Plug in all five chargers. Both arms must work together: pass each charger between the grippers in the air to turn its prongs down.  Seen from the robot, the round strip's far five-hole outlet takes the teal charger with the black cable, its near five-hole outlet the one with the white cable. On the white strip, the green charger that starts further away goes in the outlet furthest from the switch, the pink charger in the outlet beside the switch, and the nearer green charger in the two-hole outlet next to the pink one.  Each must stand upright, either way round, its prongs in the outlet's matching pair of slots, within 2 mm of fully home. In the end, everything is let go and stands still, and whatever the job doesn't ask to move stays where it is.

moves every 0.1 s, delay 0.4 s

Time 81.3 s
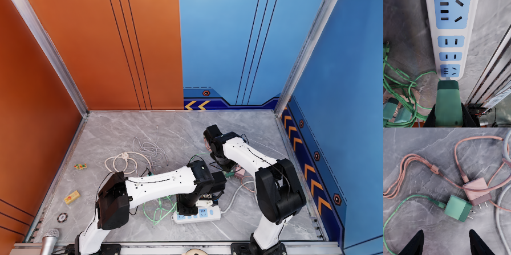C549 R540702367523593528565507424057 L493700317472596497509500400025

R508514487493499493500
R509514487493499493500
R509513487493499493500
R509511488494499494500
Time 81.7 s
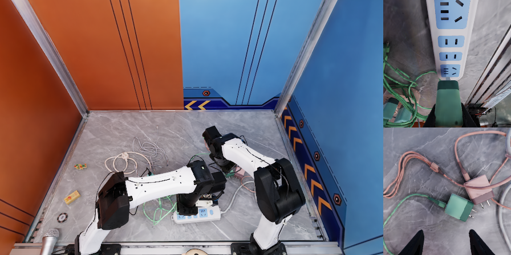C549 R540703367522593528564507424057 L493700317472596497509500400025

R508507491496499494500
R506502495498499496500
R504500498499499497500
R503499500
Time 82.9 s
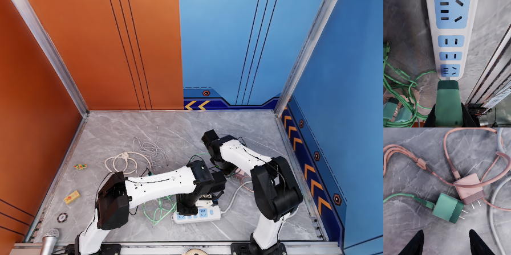C549 R542707364528593522565499424057 L493700317472596497509500400025

L499507501
L499508501
L500508502
L501508502
L500508502501500499490
L500506502
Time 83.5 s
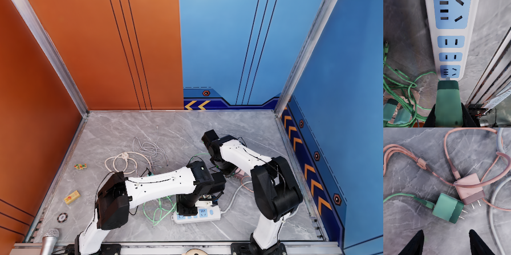C549 R542707364528593522565499424057 L492701317471596497509500400025

L501502503
L502500503
L501499503
L501499502
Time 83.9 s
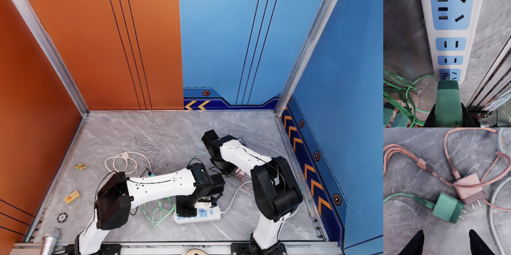C549 R542707364528593522565499424057 L492704317471596497509500400025

L501499502
L501499502
L501500502
hold
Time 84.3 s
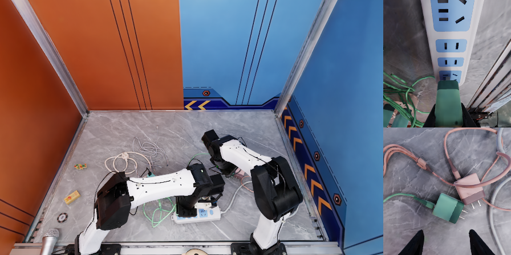C549 R542707364528593522565499424057 L492704317472596498509500400025

hold
L501500502
L500501502
L500501502500499499490
L500502502
L500503501
L500504500
L499504500
L498505499
L498507499
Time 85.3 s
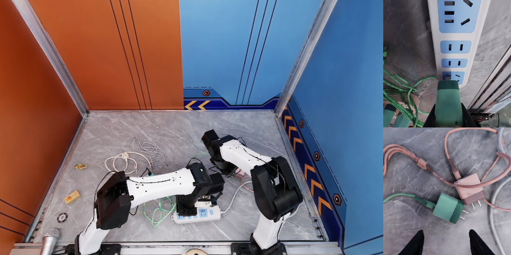C549 R542707364528593522565499424057 L492704318473596498510501400025

L497509498
L498513499
L498516499
L498518499
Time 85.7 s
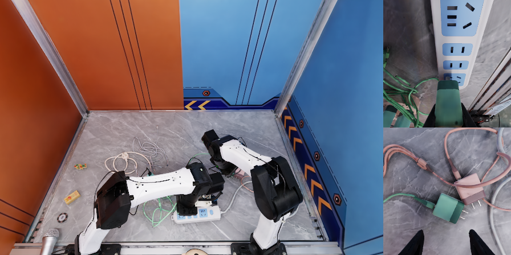C549 R542707364528593522565499424057 L493705318474596498510501401025

L498521499
L499524499
L499527499
L499530499
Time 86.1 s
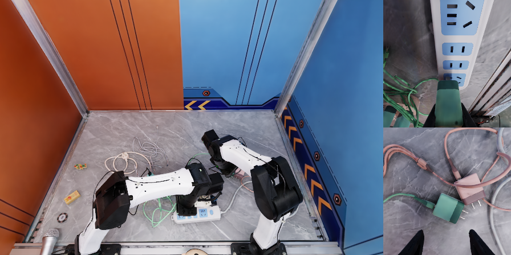C549 R542707364528593522565499424057 L492705318475597499510501401025

L499530499498500503490
L499530499498500503490
L499530499498500503490
L499530500498500504490
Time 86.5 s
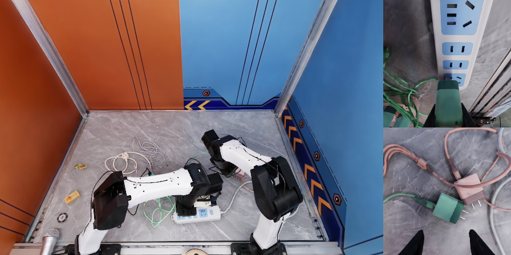C549 R542707364528593522565499424057 L492705318476597499510502401025

L500530500498500504490
L500530499498500504490
L500530500498500504490
L500530500498500504490
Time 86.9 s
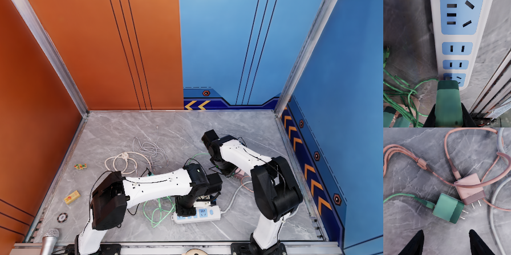C549 R542707364528593522565499424057 L492705318477597499510502401025

L500530500498500504490
L500530500498500504490
L500530500498500504490
L500530500498500504490
L500530500498500504490
L500530499498500504490
L500500500500500500490
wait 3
L500499500
L500497500
L500497499499500502490
L500496498498500503490
L499498498497500504490
L497503496497500505490
L495507496496501506490
L495509496497500506490
L497509496497500505490
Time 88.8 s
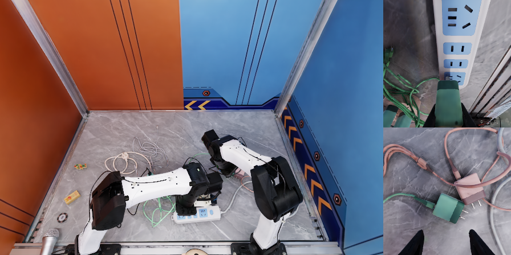C549 R542707364528594522565499424057 L493702319478598500510502401025

L497509497497500505490
L497509497497500505490
L498508497497500504490
L498504497
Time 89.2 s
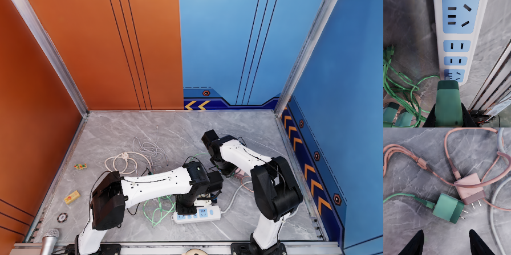C549 R542707364528594522565499424057 L493702318477597499510502401025

hold
hold
hold
hold
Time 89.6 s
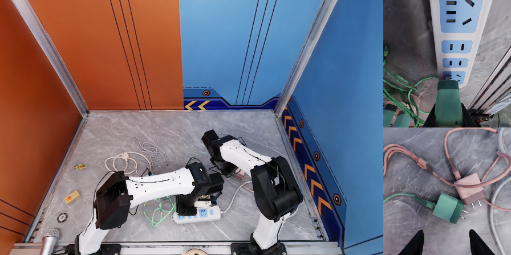C549 R542707364528594522565499424057 L492704318472596498510500401025

hold
L502499498
L502498498
L502499498
L501500498
L500501498
hold
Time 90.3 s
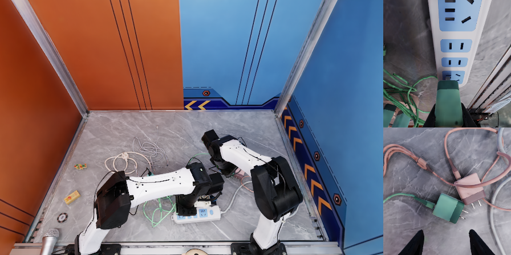C549 R542707364528594522565499424057 L492704318473596497510500401025

hold
hold
L500501499
L500502498
L500502498
L500502499
L500502499
L500502499
L500502499
L500502499
L500502499
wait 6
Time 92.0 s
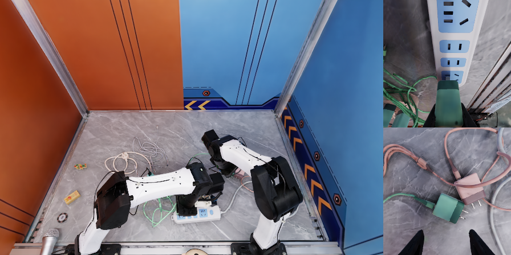C549 R542707364528594522565499424057 L492704318473596497511500401025

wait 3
L500501500
L499502500
L499503500
L500503501
L501502501
L501502501
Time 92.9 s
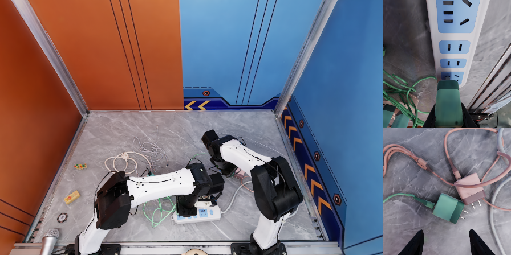C549 R542707364528594522565499424057 L492704318473596497511500401025

L500503501
L500504501
L500503501
L501502501
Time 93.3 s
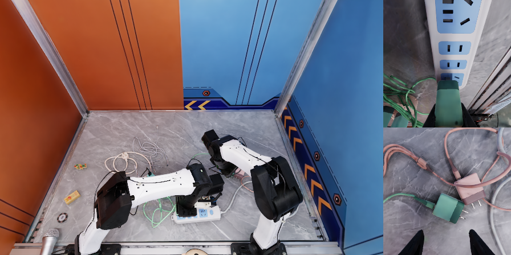C549 R542707364528594522565499424057 L492705318473596497511500401025

hold
hold
hold
hold
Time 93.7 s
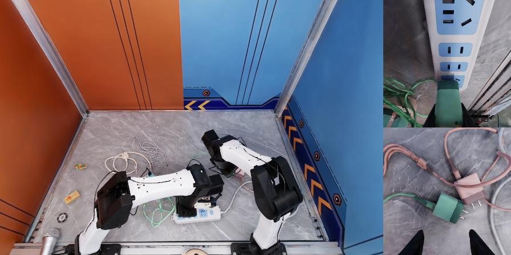C549 R542707364528594522565499424057 L492706318472596497511500401025

L500505501
L500509501
L500512501
L501511501
L501513501
L501515501
L501518501
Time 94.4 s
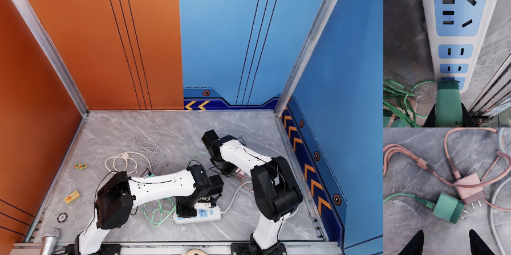C549 R542707364528594522565499424057 L492707318472596497511500401025

L501516501
L501517501
L501516501
L501516501
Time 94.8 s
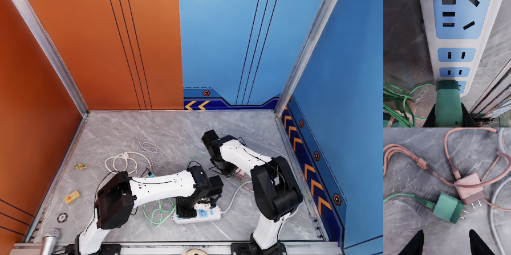C549 R542707364528594522565499424057 L492709318473596497511500401025

L501516501
L501516501
L501516501
L501516501
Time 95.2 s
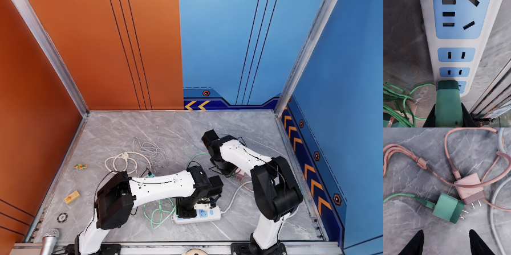C549 R542707364528594522565499424057 L492709317473596497511500401025

L501516501
L501516501
L501516501
L501516501
L501516501
L501516501
L501516501
R501500500501492500493 L501513501500501500514
R503500500502484499493 L501510500500501500513
R503499501504476499500 L501506500500501500510
R502492505506473501500 L502496500
R500487510508471502500 L502488500
R499487512508470502500 L503481500
R498490511508470502500 L507467500501500496500
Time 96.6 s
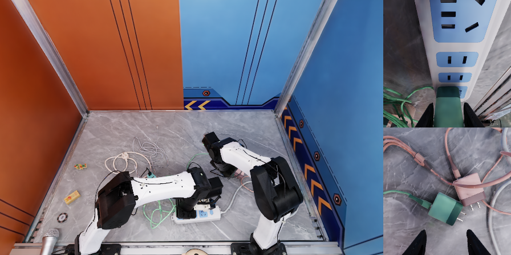C549 R543710361527594522573495432051 L492711317472596497510500401037

R498491510508469502500 L511456501501500494500
R496490510507477502500 L508462500501500495500
R495488511508478502500 L507457500502500492500
R494488512508478502500 L504455498502501490500
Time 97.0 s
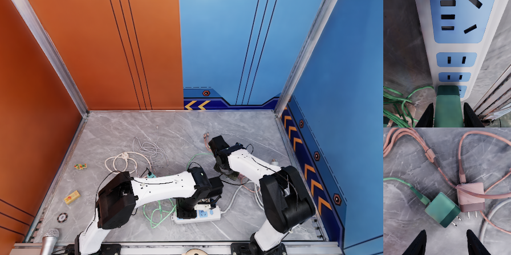C549 R545709361519593531589498454051 L493709318473596497510500401037

R496489510508480502500 L505451499503501488500
R497489510507482502500 L501448500504501487500
R495488510508484503500 L495453500504501489500
R495489510507486503500 L490461500503501492500
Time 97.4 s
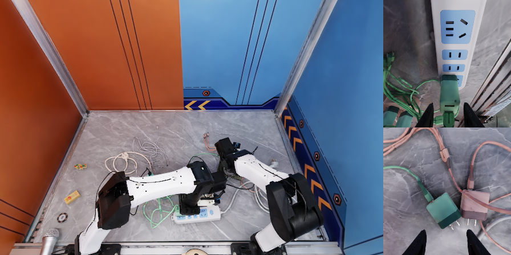C549 R545710361511593536597499474051 L496701318477597498511500401037

R495489509507488503500 L490468500503501493500
R495488510507490503500 L490474500502501495500
R495488509507492503500 L490478500502501495500
R496488509507493503500 L490480501502501496500
